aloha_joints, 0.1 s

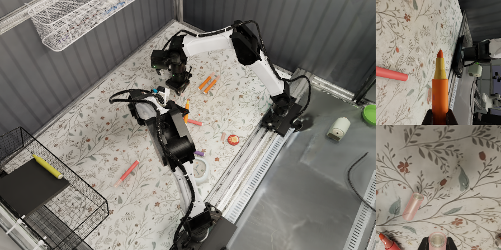R joints 26 129 108 -69 0 27, 388 -114 62, -2 0 -100, -2 -100 0, 14. L joints -26 118 84 -55 64 14, 278 -1 129, -39 -80 -44, -43 -27 86, 14. Camera -95 497 998, 32 -44 -84, -81 -59 0
[-0.459, 2.060, 1.471, -0.958, 1.113, 0.249, 0.15, 0.448, 2.255, 1.887, -1.212, -0.004, 0.478, 0.14]

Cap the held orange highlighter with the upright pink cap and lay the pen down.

[-0.499, 2.099, 1.484, -0.876, 1.111, 0.180, 0.00, 0.425, 1.960, 1.668, -1.053, -0.115, 0.951, 0.00]
